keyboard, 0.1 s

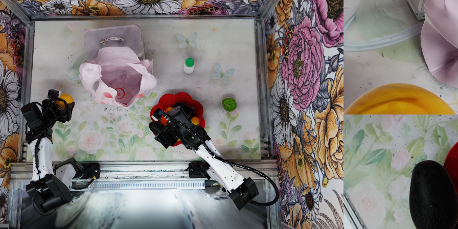R -36 1232 127, -57 81 9, 57 32 76, 82. L -468 1283 261, 27 65 72, 95 -4 -31, 75. Camera 1410, 0 99 16, 100 0 0

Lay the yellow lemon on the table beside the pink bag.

R> d2 f1 i1 q1 l1 x2 L> a3 f5 w4 k1 q1 j1 x40
